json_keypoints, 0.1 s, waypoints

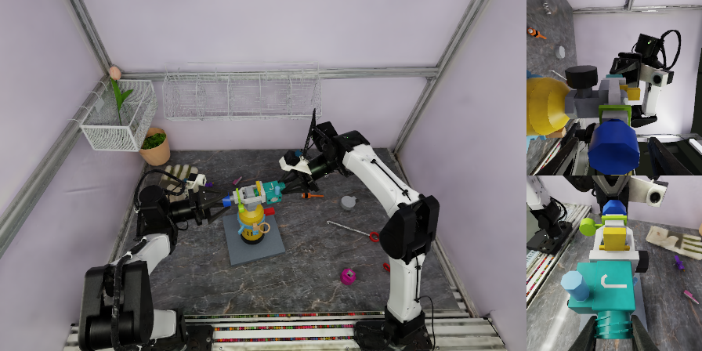R 348 -4 265, -19 84 -51, 97 23 2, 33. L 304 167 261, 25 -97 0, -3 -1 100, 62. Camera -110 67 878, 63 -2 -77, -2 -100 0
{"right": {"points": [371.4, -104.9, 326.0, 322.6, -10.4, 264.5, 373.9, 1.9, 265.4]}, "left": {"points": [274.2, 283.2, 261.0, 303.0, 166.8, 302.1, 305.6, 167.2, 220.5]}}

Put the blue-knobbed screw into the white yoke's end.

{"right": {"points": [370.6, -102.4, 323.2, 337.7, -2.7, 264.2, 357.1, 2.1, 264.8]}, "left": {"points": [274.6, 283.1, 262.8, 303.7, 166.4, 303.3, 306.2, 167.5, 221.3]}}
